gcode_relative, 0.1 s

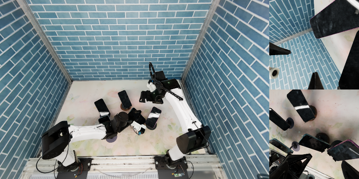R 306 -161 257, 23 41 -88, 15 -91 -39, 93. L 267 -113 186, 67 -69 -26, 7 41 -91, 0. Camera -124 -76 884, 65 -1 -76, -2 -100 -1

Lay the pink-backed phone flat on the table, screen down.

T2 G91 G1 X0.1 Y0.0 Z-0.3
